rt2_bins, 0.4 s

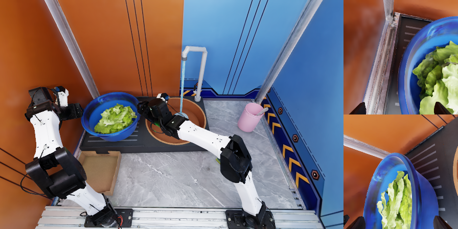R 429 172 251, 72 58 -37, 5 -57 -82, 72. L 399 508 262, 69 6 -72, 18 -98 9, 72. Camera -121 31 860, 65 1 -76, 1 -100 0

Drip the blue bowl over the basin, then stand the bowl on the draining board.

0 128 128 127 128 128 128 60 125 128 134 128 128 128 60
